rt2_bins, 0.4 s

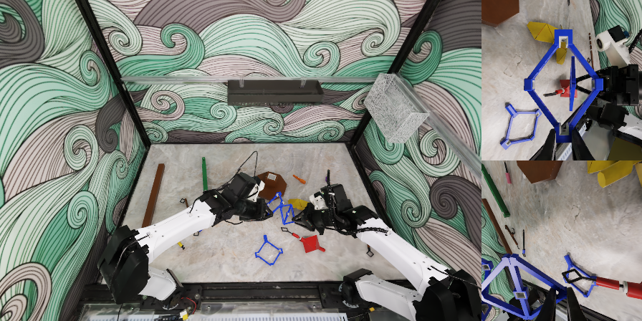R 223 -137 123, 28 61 -74, -35 -66 -67, 11. L 217 -27 185, 14 -74 -66, -27 -67 69, 17. Camera -135 75 876, 65 -1 -76, -1 -100 1

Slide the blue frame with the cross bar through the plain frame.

0 132 134 136 127 128 128 255 128 128 128 129 127 129 255
